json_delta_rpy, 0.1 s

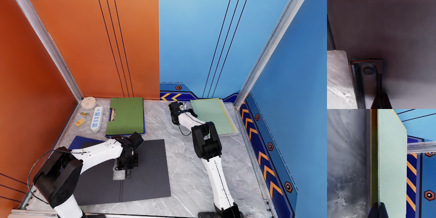R 558 -274 47, 47 -76 -44, 6 -47 88, 2. L 244 120 17, -1 0 -100, 8 -100 0, 4. Camera -56 -40 835, 65 -2 -76, -2 -100 1

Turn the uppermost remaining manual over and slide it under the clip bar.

{"right": {"grip": 0.00}, "left": {"position": {"x": 2.7, "y": -3.7, "z": 0.1}, "rotation": {"roll": 0.0, "pitch": -0.1, "yaw": -0.2}, "grip": 0.00}}
